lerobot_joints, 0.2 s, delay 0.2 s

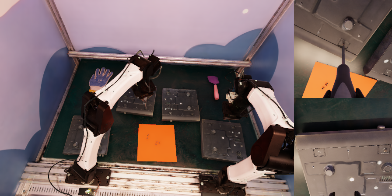R joints -5 93 77 -74 0 0, 285 -340 142, 0 0 -100, -12 -99 0, 20. L joints -31 124 123 -85 2 -60, 358 69 165, 4 -6 -100, 45 -89 7, 26. Camera -92 43 851, 55 2 -84, 6 -100 2
{"right_j1.pos": -5.0, "right_j2.pos": 93.1, "right_j3.pos": 77.3, "right_j4.pos": -74.2, "right_j5.pos": -0.3, "right_j6.pos": 0.2, "right_grip.pos": 20, "left_j1.pos": -30.9, "left_j2.pos": 123.8, "left_j3.pos": 123.0, "left_j4.pos": -85.0, "left_j5.pos": 1.6, "left_j6.pos": -60.1, "left_grip.pos": 26}

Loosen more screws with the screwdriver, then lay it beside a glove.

{"right_j1.pos": -5.0, "right_j2.pos": 93.1, "right_j3.pos": 77.3, "right_j4.pos": -74.2, "right_j5.pos": -0.3, "right_j6.pos": 0.2, "right_grip.pos": 20, "left_j1.pos": -30.9, "left_j2.pos": 124.6, "left_j3.pos": 121.2, "left_j4.pos": -85.0, "left_j5.pos": 1.3, "left_j6.pos": -50.5, "left_grip.pos": 0}
